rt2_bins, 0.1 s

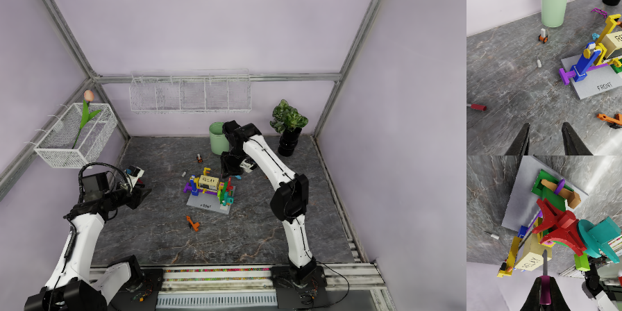R 338 -27 194, -9 42 -90, -96 -27 -2, 11. L 286 286 183, 67 -42 -62, -53 -85 -1, 31. Camera -117 -55 878, 63 -1 -77, -2 -100 0

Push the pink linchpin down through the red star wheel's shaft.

0 128 128 127 128 128 128 255 128 128 128 128 128 128 164
